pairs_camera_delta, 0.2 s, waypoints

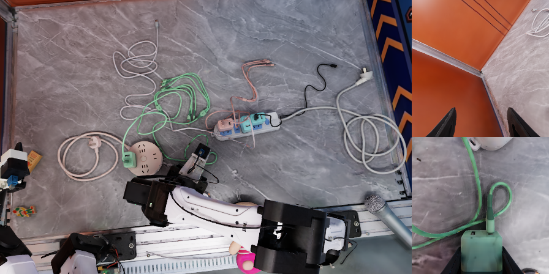R -36 104 739, 21 -20 96, 87 48 -9, 39. L -421 16 541, -6 -92 40, 56 30 77, 59. Camera 768, 0 -18 -98

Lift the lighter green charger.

R: position x=-1 y=-1 z=-14 rotation rx=+0.0 ry=+0.0 rz=-0.1 grip=-39 | L: position x=+0 y=+0 z=+0 grip=+1
